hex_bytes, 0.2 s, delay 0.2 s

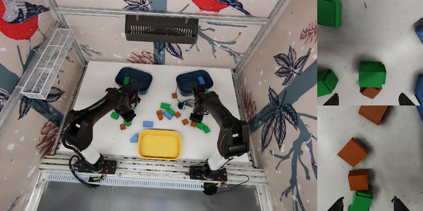R 239 896 412, -1 100 5, 35 -5 93, 55. L -168 896 409, 0 100 2, 74 1 -67, 67. Camera 978, 2 88 48, 100 -2 0

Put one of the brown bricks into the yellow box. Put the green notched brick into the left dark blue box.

8018057FE7FA80F8016357FE8027FC80C8087FD437
